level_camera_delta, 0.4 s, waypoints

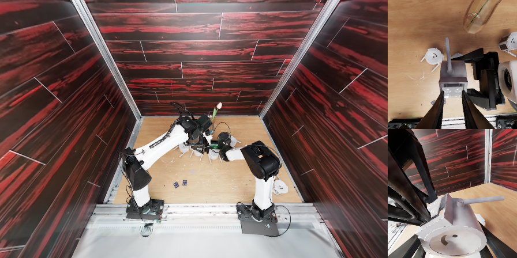R 3 635 391, -100 1 7, 7 27 96, 72. L -2 583 369, 3 94 35, 100 -1 -6, 32. Camera 795, 0 78 63, 100 1 0

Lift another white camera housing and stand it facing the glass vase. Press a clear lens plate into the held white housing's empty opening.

R500500499500499500459 L500497502501499500490
